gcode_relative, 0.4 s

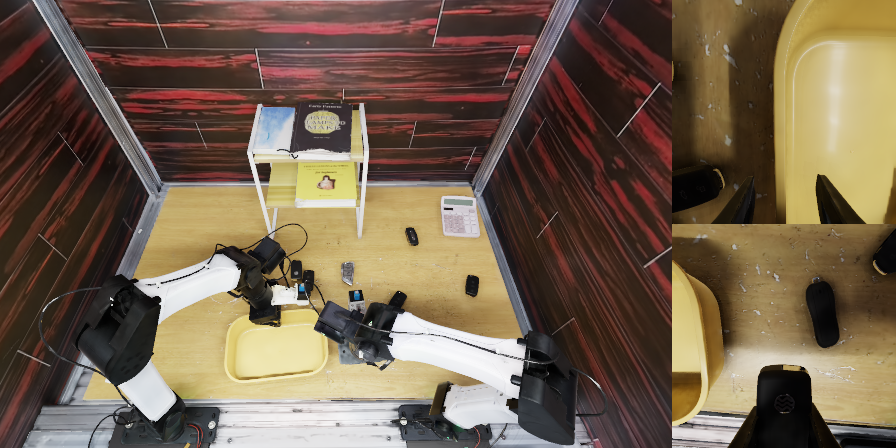R 136 -114 105, 25 3 -97, 8 -100 -1, 33. L 237 90 56, -8 -25 -97, -99 -9 10, 41. Camera -121 -53 891, 62 -1 -79, -1 -100 1

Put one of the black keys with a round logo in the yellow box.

T1 G91 G1 X1.0 Y6.1 Z0.4 A0.1 B-0.2 C0.1 S20.0
T2 G91 G1 X21.8 Y19.9 Z27.4 A-0.3 B-1.2 C24.5 S42.0
